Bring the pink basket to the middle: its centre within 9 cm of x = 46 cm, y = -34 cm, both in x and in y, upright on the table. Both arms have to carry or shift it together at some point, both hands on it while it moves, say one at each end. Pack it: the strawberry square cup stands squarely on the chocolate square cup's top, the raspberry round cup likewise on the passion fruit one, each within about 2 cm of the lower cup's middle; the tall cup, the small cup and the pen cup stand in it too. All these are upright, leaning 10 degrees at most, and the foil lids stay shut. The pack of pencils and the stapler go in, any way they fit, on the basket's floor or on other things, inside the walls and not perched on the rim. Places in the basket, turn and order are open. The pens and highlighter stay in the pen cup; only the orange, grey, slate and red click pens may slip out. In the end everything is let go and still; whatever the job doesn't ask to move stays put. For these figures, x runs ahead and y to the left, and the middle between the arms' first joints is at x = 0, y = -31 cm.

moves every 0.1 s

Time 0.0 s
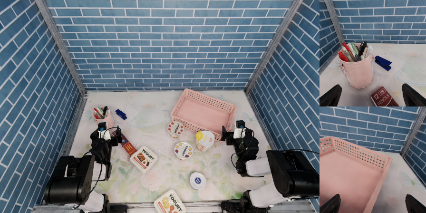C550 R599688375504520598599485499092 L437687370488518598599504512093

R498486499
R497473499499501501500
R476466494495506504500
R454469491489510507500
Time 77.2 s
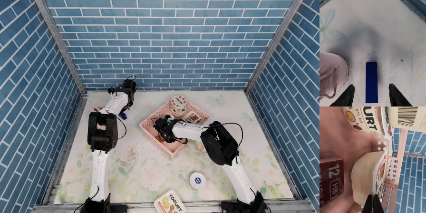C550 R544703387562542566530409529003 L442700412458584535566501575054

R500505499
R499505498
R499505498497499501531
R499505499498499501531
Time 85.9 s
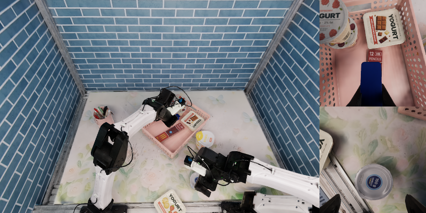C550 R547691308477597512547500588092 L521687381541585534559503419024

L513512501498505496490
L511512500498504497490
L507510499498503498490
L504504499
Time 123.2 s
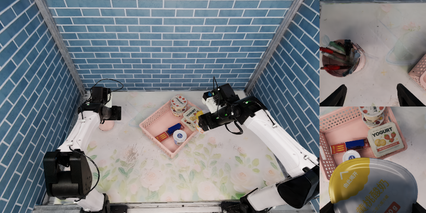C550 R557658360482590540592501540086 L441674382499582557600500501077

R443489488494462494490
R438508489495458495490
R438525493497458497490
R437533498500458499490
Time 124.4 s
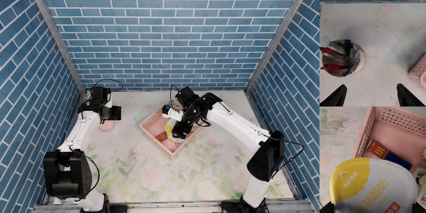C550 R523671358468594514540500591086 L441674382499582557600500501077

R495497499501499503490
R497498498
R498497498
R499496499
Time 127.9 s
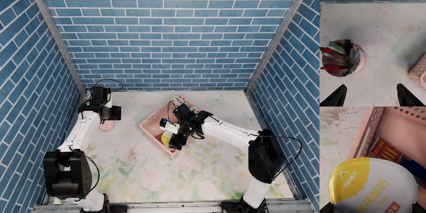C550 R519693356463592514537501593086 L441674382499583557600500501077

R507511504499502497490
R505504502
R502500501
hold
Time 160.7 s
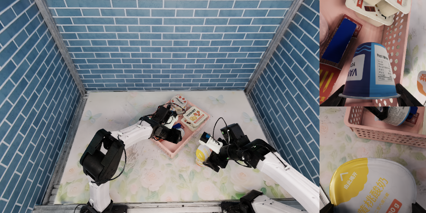C550 R557683331460587527556500583085 L523696361553582520579460453073

L496468500480470494490
L499470499481470494490
L500473498480470495490
L501476497480470495490
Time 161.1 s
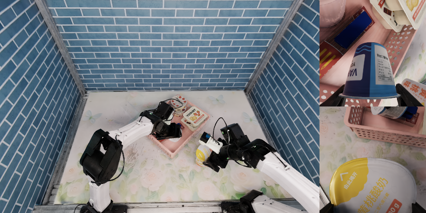C550 R557683331460587527556500583085 L522691360550585517587452488073

L503479497479471495490
L503485496478471496490
L503490496477471497490
L504494495476471497490
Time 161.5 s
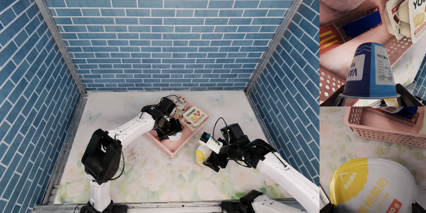C550 R557683331460587527556500583085 L523687360548587513584451523073

L504495493475471497490
L504494493475471496490
L505493492475471496490
L506493493475471496490
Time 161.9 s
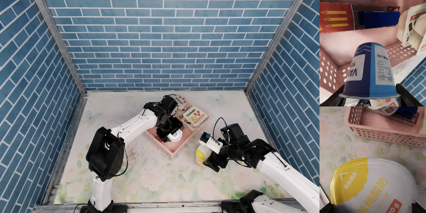C550 R557683331460587527556500583085 L524686359546589506572459556073

L507493494475471496490
L510497498474472496490
L512499501474472496490
L517505509477475496490
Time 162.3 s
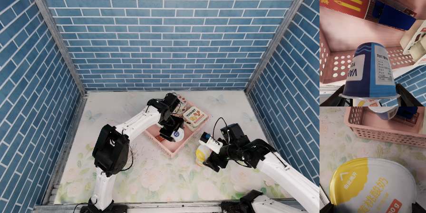C550 R557683331460587527556500583085 L526686359547588500555471578073

L520509514479478496490
L522511518482481496490
L523511519484484497490
L514505511489489497490
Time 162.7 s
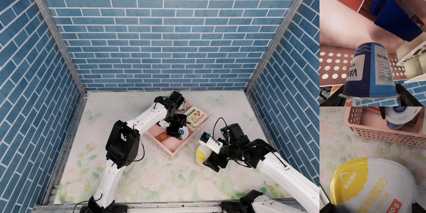C550 R557683331460587527556500583085 L534692367549587495537485592073

L506499504492493498490
L500495497495496498490
L500493498496498497490
L501493499497498497490
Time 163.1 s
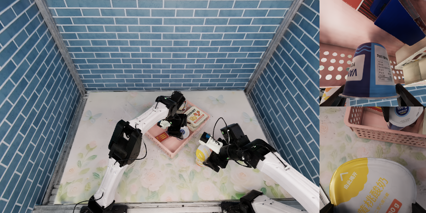C550 R557683331460587527556500583085 L535693367549587494533488594073

L501494499498499497490
L500494500
L499495500
L499495501
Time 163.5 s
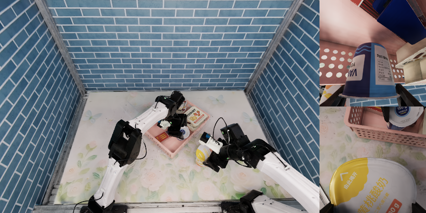C550 R557683331460587527556500583085 L535693367551586492532490594073

L499496500
L500496500
L500496499
L500496499
L500496500
L500497500
L500497500
L500497500
L500497499
L500497500
L500498499
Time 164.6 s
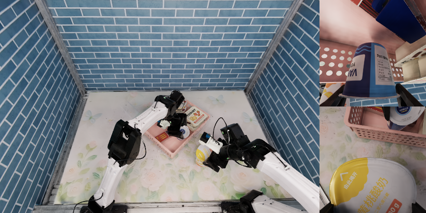C550 R557683331460587527556500583085 L535692367551586493532489594073

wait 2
L500502500
L500502499
L500502499
L503510502
L506516504
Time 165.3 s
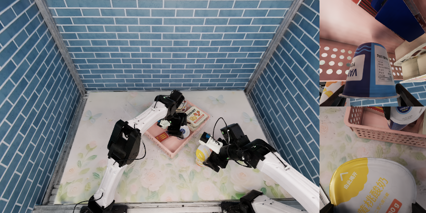C550 R557683331460587527556500583085 L535691367551585493532489594073

L507521506
L507523506
L505528505
L503532504497499502490
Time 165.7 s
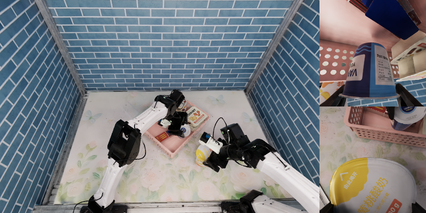C550 R557683331460587527556500583085 L536691369553585495531485594073

L502534502497499503490
L502534502496499503490
L502533502497500503490
L502532502497500502490
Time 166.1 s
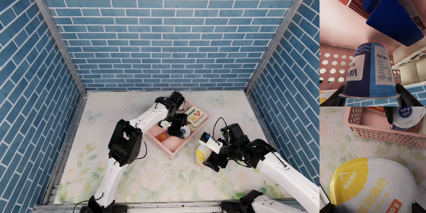C550 R557683331460587527556500583085 L536694369553585495531486594073

L501531501497500502490
L501528501497500502490
L501524501498500502490
L502522502498500502490
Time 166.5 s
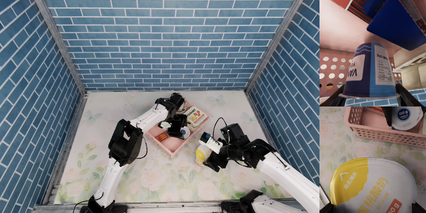C550 R557683331460587527556500583085 L536696369553585495531486594073

L501522501497500502490
L501521501497500502490
L501519501498500502490
L501511500
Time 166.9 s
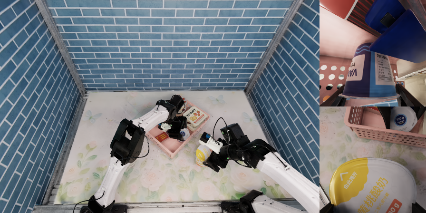C550 R557683331460587527556500583085 L536701369552585493531489594073

L501504500
L500504500
L499504499
L499504499
L499504499
L499504499
L499504499
L499504499
L499504499
L499504499
L499503499
L500503499
L500503498
L500503499
L500503499
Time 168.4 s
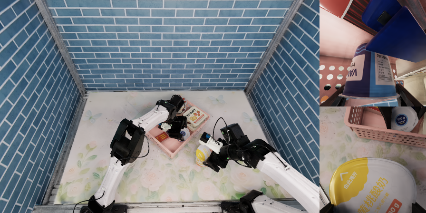C550 R557683331460587527556500583085 L537701369552585493531488594073

L500503499499500501517
L500503499499500501517
L499502499499500501513
L499495500
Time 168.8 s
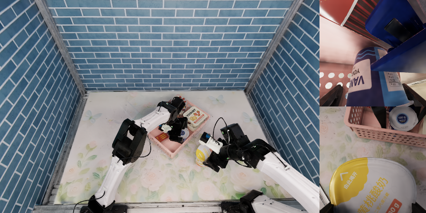C550 R557683331460587527556500583085 L537705369550586492532490594089

L498490502
L498489502
L499488504
L500488505
L501479504
L502471503
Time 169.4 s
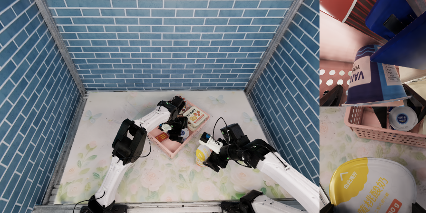C550 R557683331460587527556500583084 L537703369550586492532490594089

L502466503
L500465501
L487465497
L475466494
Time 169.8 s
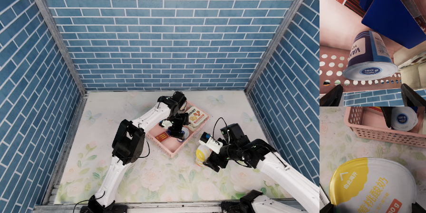C550 R557683331460587527556500583084 L537695369550586492532490594089

L450464489
L432460486
R493486505 L421459484502501497500
R487472509 L421460484504503496500
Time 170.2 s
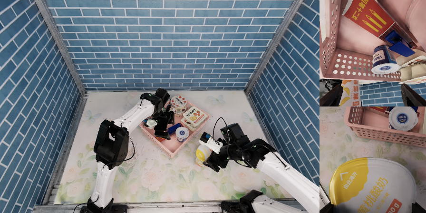C550 R557683331460588527556500583084 L518688366549587492528492596089

R474450519500499500490 L423464481503504496500
R462434526 L423468478502505497500
R450442534500498501490 L425470476502506498500
R443459537499498500490 L426471475501506498500
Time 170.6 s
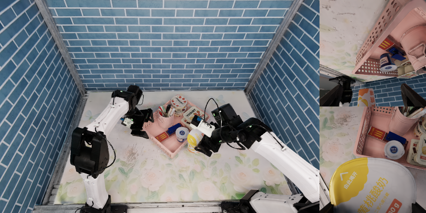C550 R543663341457586527552499585084 L488678361550587496526490596089

R441494538497499498490 L439474475501507498500
R440518539497499497490 L451478476500507498500
R450527534 L474485480500507497500
R457524532 L490489484500507497500
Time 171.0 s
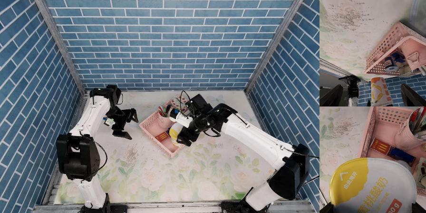C550 R526670351461590520549502587084 L472673357550587495527490596089

R472507523504501503490 L500491489501505497500
R482493516505501505490 L502492492501504497500
R488487511505501505490 L502492493501503497500
R490487509505501504490 L502492494501502498500
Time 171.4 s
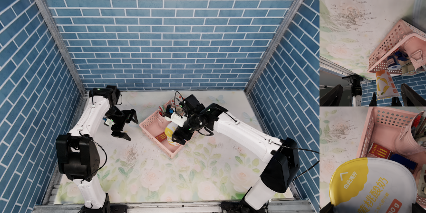C550 R522673354461590521550501587084 L472673356550586493531490595089

R492489507504501503490 L502493495
R492490506503501503490 L501494497
R493492505503501503490 L501497498
R495496504
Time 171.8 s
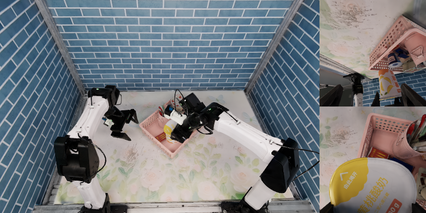C550 R521670356459588524550501586084 L473671355551586493531489594089

R497500502
hold
hold
hold
R500516500
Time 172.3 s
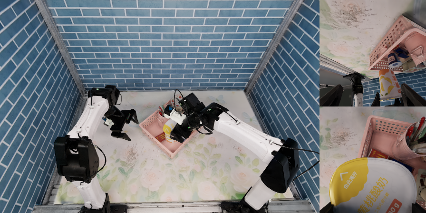C550 R520670356458587524551500586084 L473671355551586493531489594089

R500531501
R501534500
R502539498
R500535501
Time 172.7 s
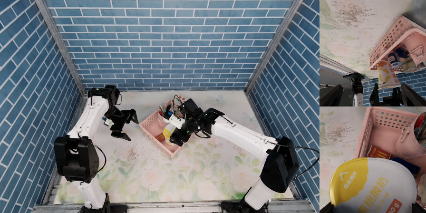C550 R520679356459588524551500586084 L473671355551586493531489594089

R499534503
R500526502
R500523501
R500520501
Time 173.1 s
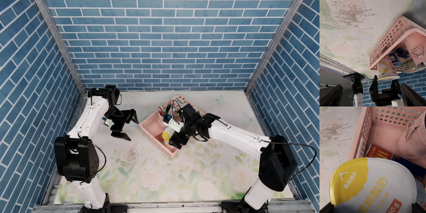C550 R520686356458587525550500586084 L473671355551586493531489594089

R501521500
R503521499
R503520498
R503518498
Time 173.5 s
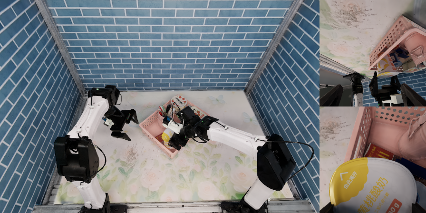C550 R519689357458587525550500586084 L473671355551586493531489594089

R503518498
R504518497
R504518497
R505515497
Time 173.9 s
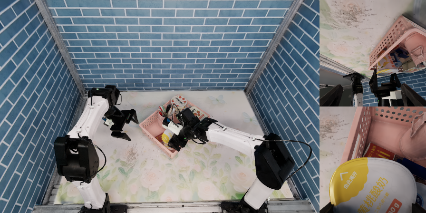C550 R519692357457587526550499586084 L473671355551586493531489594089

R505512497
R505510496
R505510496
R506510496498500498490
